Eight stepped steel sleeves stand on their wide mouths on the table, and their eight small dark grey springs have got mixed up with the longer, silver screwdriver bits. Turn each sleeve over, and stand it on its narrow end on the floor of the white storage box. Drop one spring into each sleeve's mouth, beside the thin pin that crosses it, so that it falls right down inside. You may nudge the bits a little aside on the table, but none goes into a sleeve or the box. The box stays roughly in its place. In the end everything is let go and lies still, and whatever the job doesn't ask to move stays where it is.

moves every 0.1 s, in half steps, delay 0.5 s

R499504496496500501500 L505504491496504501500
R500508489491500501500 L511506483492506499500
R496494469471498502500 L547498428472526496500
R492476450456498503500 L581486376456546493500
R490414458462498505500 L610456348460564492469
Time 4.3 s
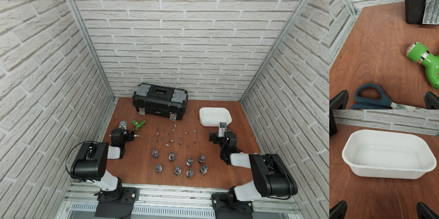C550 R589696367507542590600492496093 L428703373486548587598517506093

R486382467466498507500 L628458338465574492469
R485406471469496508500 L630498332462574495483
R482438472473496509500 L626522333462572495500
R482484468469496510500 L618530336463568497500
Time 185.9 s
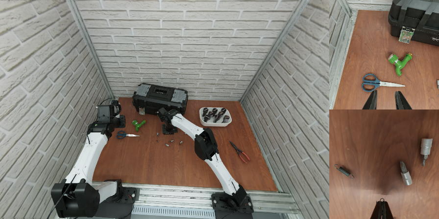C550 R508708371502599513600498504004 L434661366498569572600500502021

R655408564525594532497
R658446546518592528497
R650464545518590528497
R650476543516590527497
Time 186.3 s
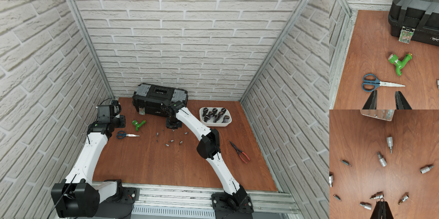C550 R520691374502599513598500480004 L434661366498569572600500502021

R655474541516592525497
R657466542519592524497
R657464537517592523497
R657466535517592523497
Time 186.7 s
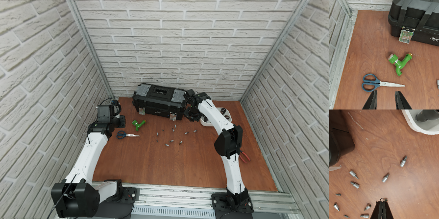C550 R553684381502599517572511431004 L434661366498569572600500502021

R659472536517594523497
R650484543519586519497
R640508548517578517497
R595526536510552512497
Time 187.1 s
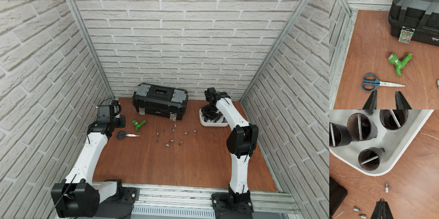C550 R578685386502598519535517408004 L434661366498569572600500502021

R555528524505530508497
R519510518505512504497
R501492520508502503497
R498490518508500503497
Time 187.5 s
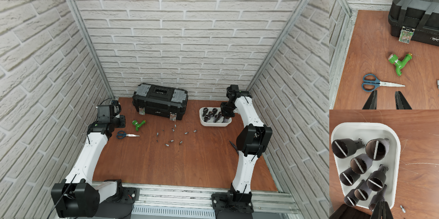C550 R606682390505597524488525404004 L434661366498569572600500502021

R498492516508500503497
R499508521510498502497
R500520530513498500497
R498532516506498500497
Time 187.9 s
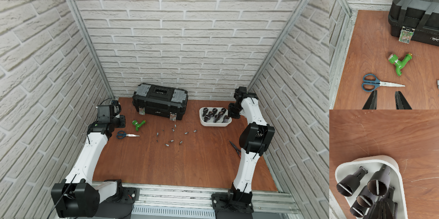C550 R614687391506597523474523406004 L434661366498569572600500502021

R496534501500498500497
R497520497
R498508499
R501494504
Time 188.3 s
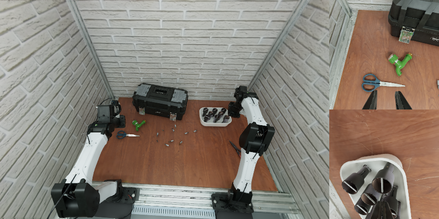C550 R614687393505597525474526407004 L434661366498569572600500502021

R501490504
R499492502
R499492502
R497492501
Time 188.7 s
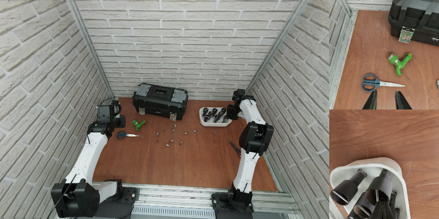C550 R614693393505597523474524406004 L434661366498569572600500502021

R499488502
R499488502
R500488500
R500488500
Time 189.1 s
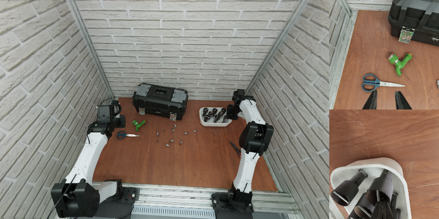C550 R614693393505597524474524407004 L434661366498569572600500502021

R498488499
R500488500
R500492500
hold
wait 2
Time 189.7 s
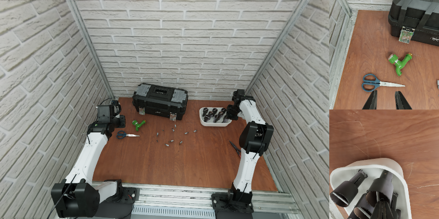C550 R614693393505597524474525407004 L434661366498569572600500502021

R498502499499500502514
R500500500499500502513
R498502499500500500510
hold
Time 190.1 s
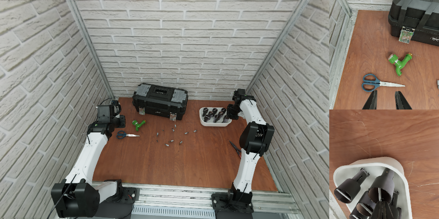C550 R614692393505597525474526407004 L434661366498569572600500502021

R500486489496500501500
R499472480490502503500
R490456488496492499500
R478450501502482494500
R434474493502456490500
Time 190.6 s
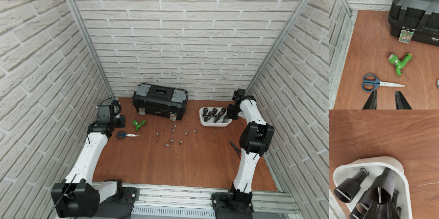C550 R614692393505597525474526407016 L434661366498569572600500502021

R392482487504432484500
R356486469502414482508
R343488465503408480508
R345492463504408478505
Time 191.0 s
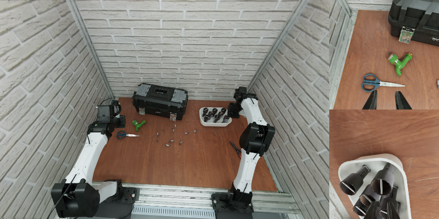C550 R613686392505597526476526406016 L434661366498569572600500502021

R350500463502408477500
R352506462500408477500
R353506460499408478500
R353504460502410477500
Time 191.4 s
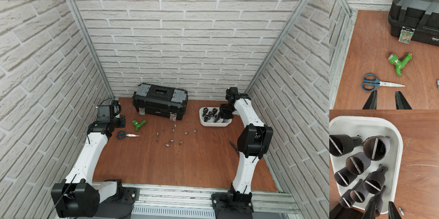C550 R592684387500597525515525404023 L434661366498569572600500502021

R354502456502410477500
R355502454504408478500
R356502457504408478500
R357504461504408478500
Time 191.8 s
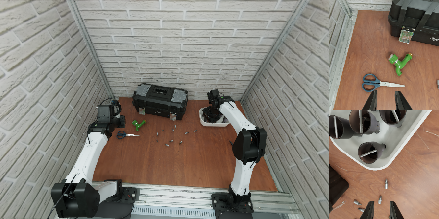C550 R564684380496597524560522423023 L434661366498569572600500502021

R357516461501408475500
R354536458499406472500
R354548456500406470500
R350574461503406474500
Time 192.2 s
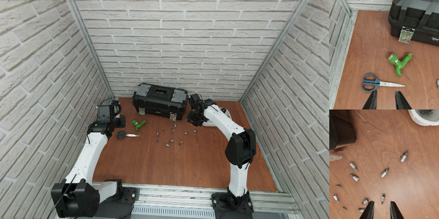C550 R538682371492597524591517462023 L434661366498569572600500502021

R346596466506406477500
R366624482508428484500
R387638495510448491500
R432636507508474495500
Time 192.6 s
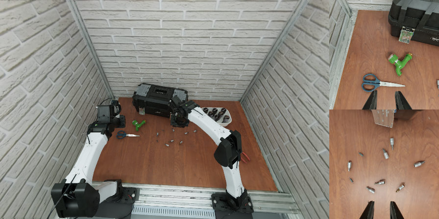C550 R511681365487596523599511510023 L434661366498569572600500502021

R460628517507490498500
R491606512500498494500
R505588504496500492500
R506566502496500492500
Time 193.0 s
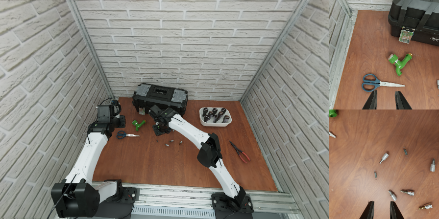C550 R487694358485597521587503550023 L434661366498569572600500502021

R506552502496500492500
R502540507
R502540507
R502540507
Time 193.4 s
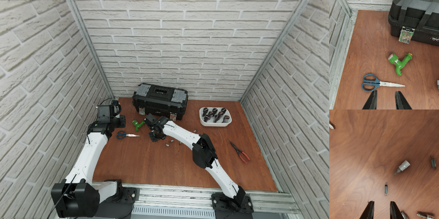C550 R484706358485597521584502554023 L434661366498569572600500502021

R502540507
R502534505
R500520506
R497500508
R497490508
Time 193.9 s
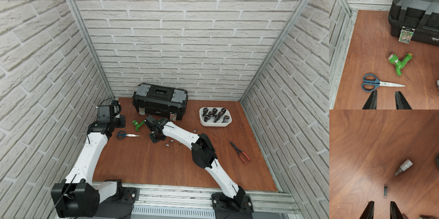C550 R485708357486597520584501555023 L434661366498569572600500502021

R498492506
hold
hold
hold
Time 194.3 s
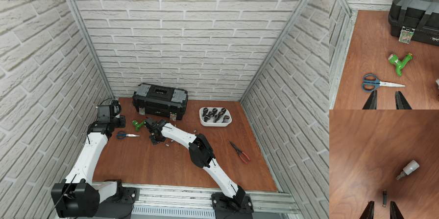C550 R485713357489598518584499554023 L434661366498569572600500502021

hold
R500500500501500503500
R497504501
R499514502
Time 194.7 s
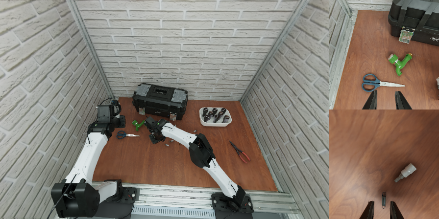C550 R485713358488597519584500554023 L434661366498569572600500502021

R502520501501500503500
R508522496500500500500
R512518491499500497500
R506502496
R506500494
R507500492
R507500492
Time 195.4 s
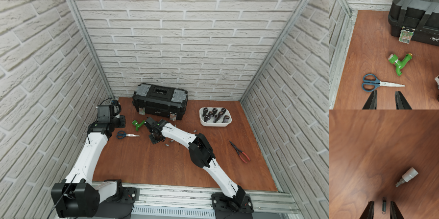C550 R485716358488597520584500554023 L434661366498569572600500502021

R507500492
R507500492
R507500492
R507500492
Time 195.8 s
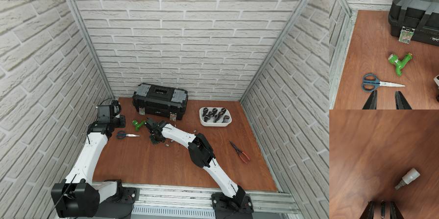C550 R484716359487597521584500554023 L434661366498569572600500502021

R507500492
R506500494
R506502494
R504500495
R503500497
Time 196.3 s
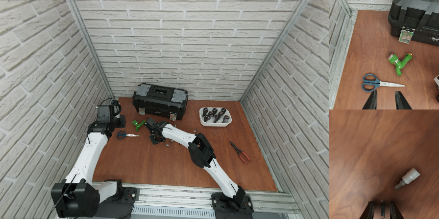C550 R485716359487597521584500554023 L434661366498569572600500502021

hold
hold
R501500498498500499477
R501500498498500499477
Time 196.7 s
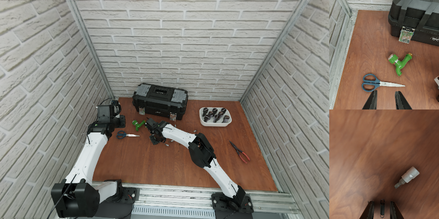C550 R485716358487597521584500554023 L434661366498569572600500502021

R497500501499500502491
R497498501
R497500503
R495502502
R504484495496500499497
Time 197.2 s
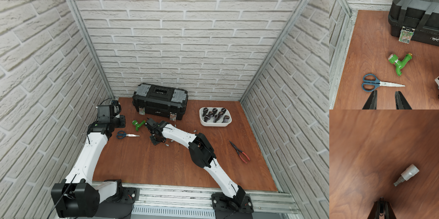C550 R486716358488597520584499554004 L434661366498569572600500502021

R515466488494500494497
R521426484493500491497
R518388485494500494497
R535354504498510499497
R560344517499518502497
R601358545504532508497
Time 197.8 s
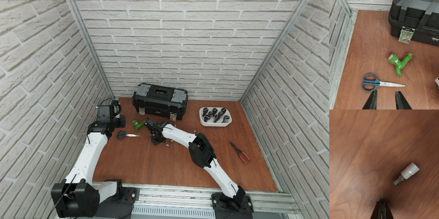C550 R487716356491598517584498554004 L434661366498569572600500502021

R628364569511544517497
R651398578513550517497
R651426582516552521497
R649462577513550517497
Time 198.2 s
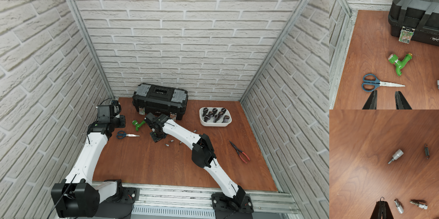C550 R490698357492598516585498553004 L434661366498569572600500502021

R646484574512548515497
R646488574510548514497
R648484572510548512497
R650478573512548513497
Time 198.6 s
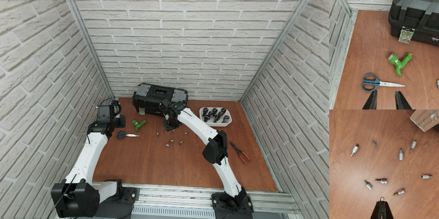C550 R516682367493598520595500531004 L434661366498569572600500502021

R652478567513548511497
R655480564511548510497
R655480564511548510497
R655490573514548509497
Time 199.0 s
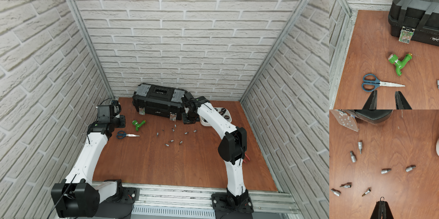C550 R544683376497598520600502504004 L434661366498569572600500502021

R651508582512548509497
R618536568506538506497
R585548554502528505497
R538536531502514505497
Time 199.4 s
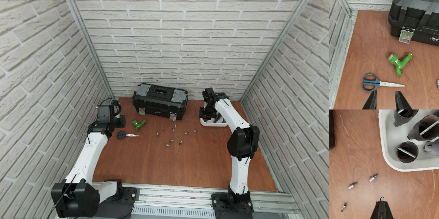C550 R573682384500598521597505478004 L434661366498569572600500502021

R509512529508506503497
R496498528510502502497
R496496528510502502497
R499504533513502500497
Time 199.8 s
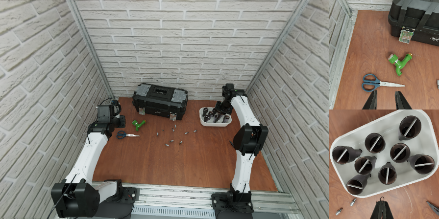C550 R597684393503597524589508456004 L434661366498569572600500502021

R498512540515502501497
R498528535513502500497
R498544525508502501497
R498542512502502501497
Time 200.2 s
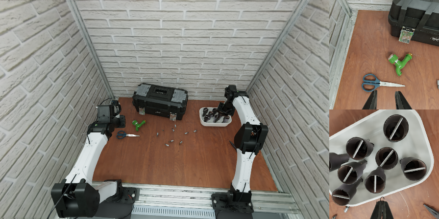C550 R599685393503597522589508455004 L434661366498569572600500502021

R497524508502502501497
R498506512
R497506509
R497504509
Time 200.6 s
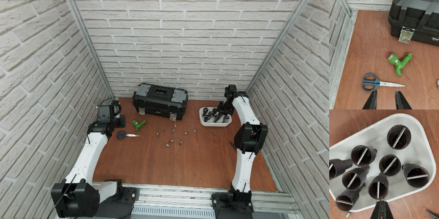C550 R599688395503597526589510455004 L434661366498569572600500502021

R497502509
R497500509
R498500510
R497500509
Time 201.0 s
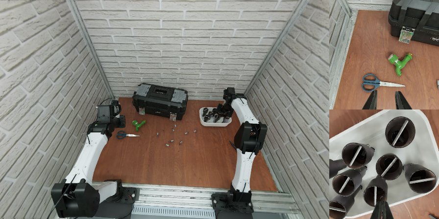C550 R599691395502597525589509455004 L434661366498569572600500502021

R497500508
R497500503
hold
hold
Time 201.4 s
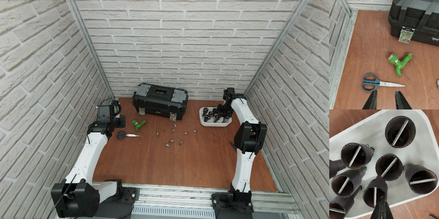C550 R599691395502597525588510454004 L434661366498569572600500502021

hold
hold
hold
hold
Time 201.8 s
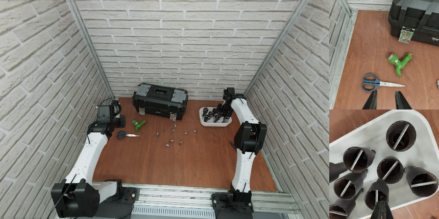C550 R599691396503596527588510454004 L434661366498569572600500502021

R500498500500500500514
R500498500500500500513
R501500498500500500510
hold
R500484489496502501500
R501466479491502501500
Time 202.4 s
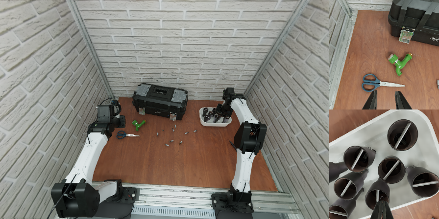C550 R598691396502596527588510454006 L434661366498569572600500502021

R489452490496494501500
R475448504504486499500
R423472500506464496500
R377490494506444494500
